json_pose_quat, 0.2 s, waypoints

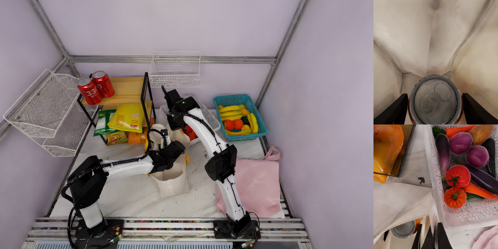R 427 -34 209, 37 13 -92, 38 -92 2, 3. L 365 18 123, 83 7 -55, 12 -99 6, 66. Camera -108 -78 883, 63 0 -78, 0 -100 1
{"right": {"position": [0.427, -0.034, 0.209], "rotation": [0.028, -0.961, -0.192, -0.196], "gripper": 0.003}, "left": {"position": [0.365, 0.018, 0.123], "rotation": [0.003, -0.877, -0.069, -0.476], "gripper": 0.066}}

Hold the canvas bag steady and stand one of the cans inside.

{"right": {"rotation": [0.029, -0.961, -0.193, -0.196], "gripper": 0.000}, "left": {"position": [0.366, 0.018, 0.122], "rotation": [0.003, -0.876, -0.068, -0.478], "gripper": 0.079}}
